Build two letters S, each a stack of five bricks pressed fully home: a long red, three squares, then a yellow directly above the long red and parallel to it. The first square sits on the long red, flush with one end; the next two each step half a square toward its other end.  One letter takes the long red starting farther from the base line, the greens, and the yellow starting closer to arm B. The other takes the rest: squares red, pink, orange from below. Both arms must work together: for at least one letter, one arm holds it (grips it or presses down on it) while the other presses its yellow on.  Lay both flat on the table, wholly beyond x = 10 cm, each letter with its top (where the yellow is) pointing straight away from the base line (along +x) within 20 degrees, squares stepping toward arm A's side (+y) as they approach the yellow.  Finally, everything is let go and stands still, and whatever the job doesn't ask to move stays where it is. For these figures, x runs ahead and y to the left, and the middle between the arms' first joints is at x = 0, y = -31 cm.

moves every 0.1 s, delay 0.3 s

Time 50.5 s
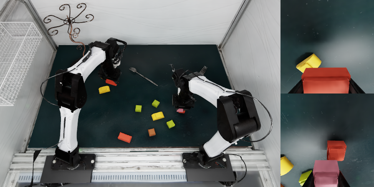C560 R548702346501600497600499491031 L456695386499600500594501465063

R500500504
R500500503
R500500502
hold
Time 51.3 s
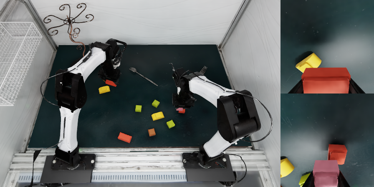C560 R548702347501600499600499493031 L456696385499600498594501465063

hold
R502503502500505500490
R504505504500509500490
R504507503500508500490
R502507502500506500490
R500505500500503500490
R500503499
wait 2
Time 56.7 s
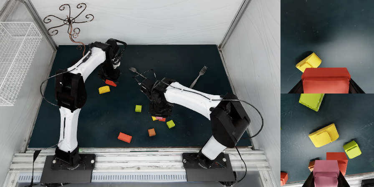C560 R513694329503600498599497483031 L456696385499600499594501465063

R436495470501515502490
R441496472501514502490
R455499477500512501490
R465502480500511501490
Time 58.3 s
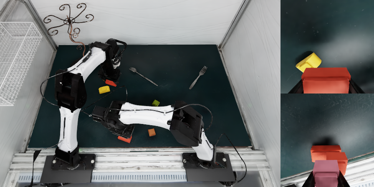C560 R476698311502600499593498464031 L456696385499600499594501465063

R499499499
hold
hold
hold
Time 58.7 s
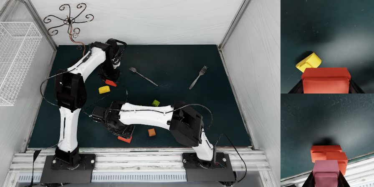C560 R476698310501600499593499464031 L456696385499600499594501465063

R499501497
R498503494
R498504494
R499505496
R500504500
R500503501
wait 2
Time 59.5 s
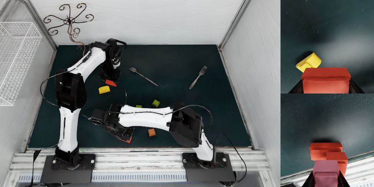C560 R475699309501600499593499464031 L456696385499600499594501465063

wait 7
R502502503
R502502504
R501502503
R500501503
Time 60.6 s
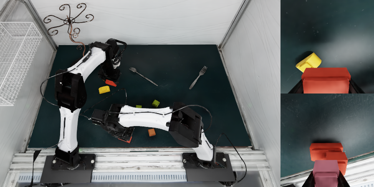C560 R475699309501600499593499464031 L456696385499600499594501465063

R500500502
R501500502
R501500502
R501500502
R500499502
R500499502
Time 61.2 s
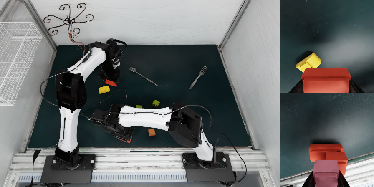C560 R475700309501600499593498464031 L456696385499600499594501465063

hold
hold
hold
hold
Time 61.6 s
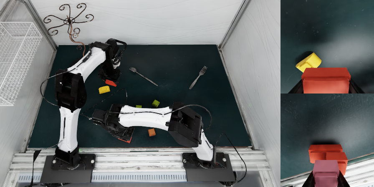C560 R476700309501600499593498464031 L456696385499600499594501465063

R499500500
R499501500
R499502500
R499503500
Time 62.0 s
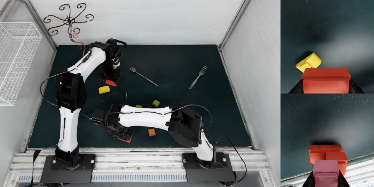C560 R475700309501600499593499464031 L456696385499600499594501465063

R500504500
R500504499
R501505499
R501505499
R501505499
R501505499
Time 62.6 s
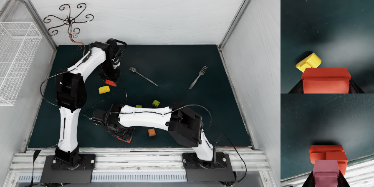C560 R475701309501600499593499464031 L456696385499600499594501465063

R500514500
R500523499
R501522500
R502521500
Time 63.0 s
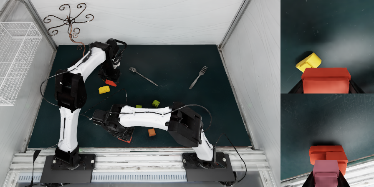C560 R475701309500600499593499464031 L456696385499600499594501465063

R502520499
R502517500
R501508500
R501499500
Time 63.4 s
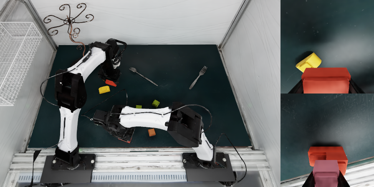C560 R476702309500600499593500464031 L456696385499600499594501465063

hold
hold
hold
hold
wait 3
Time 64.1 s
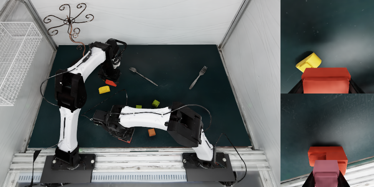C560 R476702309501600499593499464031 L456696385499600499594501465063

hold
R500499500501499500515
R500497500501500500515
R500497500501500500514
R500496500
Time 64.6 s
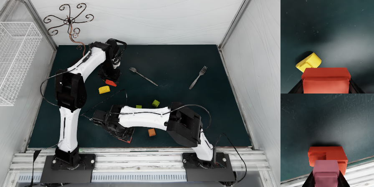C560 R476702309501600499593498464037 L456696385499600499594501465063

R500486500
R500475500
R502463504500499500500
R506454508500498500500
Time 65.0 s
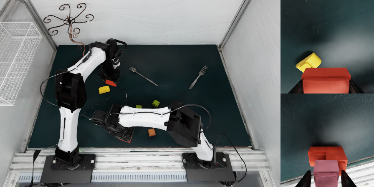C560 R475701309501600499593498464044 L456696385499600499594501465063

R516469525500495499500
R526486541500492499500
R534504556500489499500
R535512563500487500500
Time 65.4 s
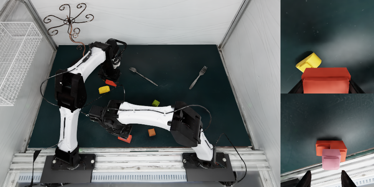C560 R474692312500600499594500466044 L456696385499600499594501465063

R529515562501484502506
R523516560502482503506
R518519550502483503505
R516522542501484501500
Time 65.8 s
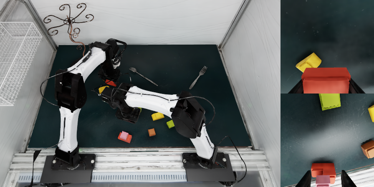C560 R487696335503600498596497472048 L456696385499600499594501465063

R510520528501488501500
R506517519501491501500
R501510509501493502500
R500506504501495502500
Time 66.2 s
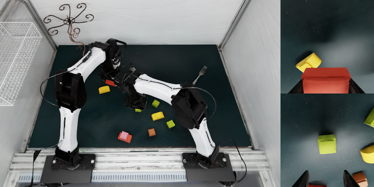C560 R493701347503600498598497482051 L456696385499600499594501465063

R499504500501497501500
R500503500
R500502500
R501502499
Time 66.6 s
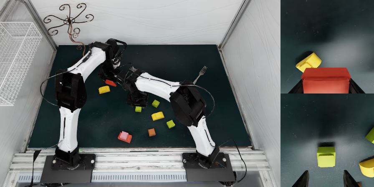C560 R493703350502600499599498487051 L456696385499600499594501465063

R501502499
hold
R499498501
R499497501
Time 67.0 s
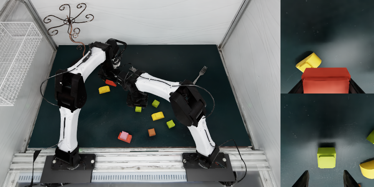C560 R493704349502600498599498488051 L456696385499600499594501465063

R499497501
R500497500
R500497500
R500504501
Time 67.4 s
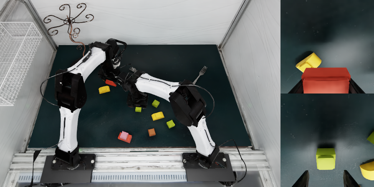C560 R493704350502600499599498488051 L456696385499600499594501465063

R500511502500499501500
R500517501
R499520501
R499519502
R499517502
R499514502
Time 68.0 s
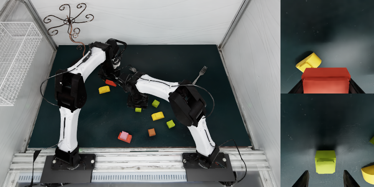C560 R493707349501600499599499489051 L456696385499600499594501465063

R500512501
R501511500
R501510500
R502509499
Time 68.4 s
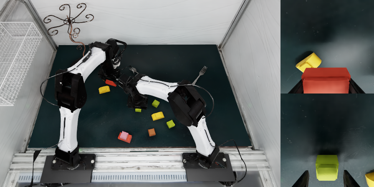C560 R493709350500600501599500489051 L456696385499600499594501465063

R502508499
R501505499
hold
hold
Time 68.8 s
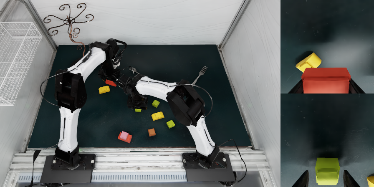C560 R493711350501600500599499489051 L456696385499600499594501465063

hold
hold
R500499499499500500484
R500499499499500500484
R500499499500500500485 L501500500
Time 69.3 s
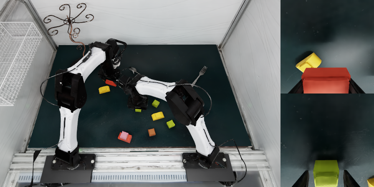C560 R493712350501600499599499489051 L456696385499600499594501465063

R500500499500500500494
R500499500500500500466
R500498500500500500468
R500488500500500500469
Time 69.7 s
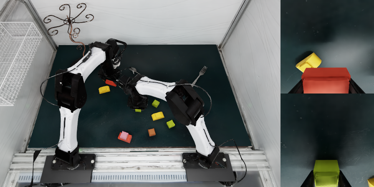C560 R493712350501600499599499489031 L456696385499600499594501465063

R500478500500500500469 L501500500
R501456500500501500469
R500437502
R515435507502506502490 L501501500
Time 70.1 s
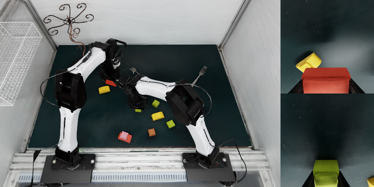C560 R494710349502600498599497489031 L456696385499600499594501465063

R533440510502510502490
R556455514501517501490 L510503492501499499490
R567468518501521500490 L518505484502497499490
R572480517500523499490 L536508468504495498490
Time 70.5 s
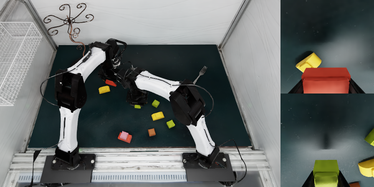C560 R498696353501600498599499483031 L456696385499600499594501465063

R569483518501523500490 L550505460508492497490
R562483518502521501490 L560504456512489496490
R558482518504520502490 L564505457514486495490
R543491514504515502490 L562507460515484496490
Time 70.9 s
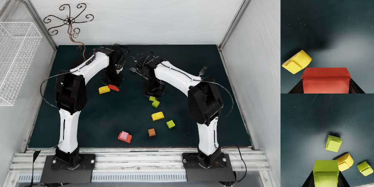C560 R519693359502600496593496462031 L464700375498600498594501467063

R531501509504511501490 L560509463515482496490
R514507506504506501490 L552509468514482496490
R502509504505502502490 L546508472513483497490
R498502506506501502490 L531510484511485497490
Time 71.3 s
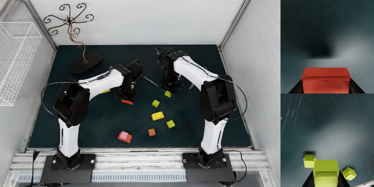C560 R537694364502600494583495444031 L487704353500600508596502474063

R496497506506500502490 L519513494510487498490
R496492506505500502490 L505519502507489500490
R497492504505500501490 L499521505505492501490
R497492503504500501490 L498517506503495502490
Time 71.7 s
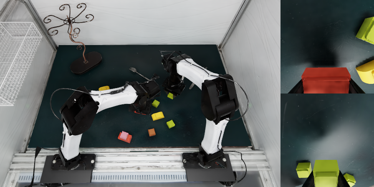C560 R538697364502600495582496444031 L499707345503599515598500482063

R497492502504500501490 L497515505502497502490
R499492502503501501490 L496512504501498503490
R499492501503501501490 L496511503501499503490
R499493501 L495511501501499503490
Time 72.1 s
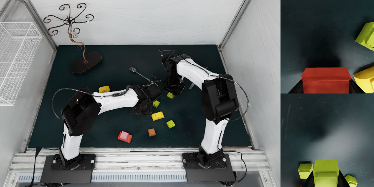C560 R538697365501600496583497444031 L499709346504598519599499487063

R500497500 L495511502501499504490
L495510501501499503490
L496506501
L498502500
